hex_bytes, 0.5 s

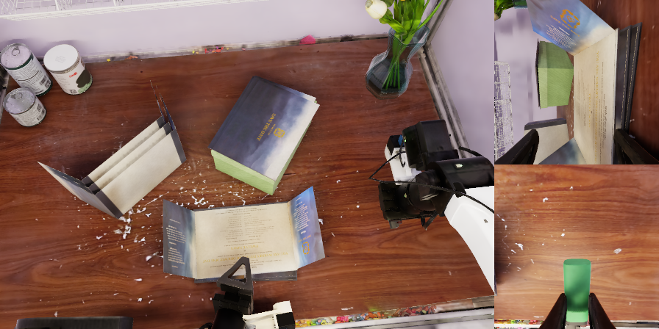R 266 742 268, -3 98 21, 99 1 10, 23. L -21 820 154, 26 30 92, 2 95 -32, 77. Camera 874, -2 90 43, 100 2 0

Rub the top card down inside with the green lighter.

7C758370686B865621FFF800800800800800800FFF
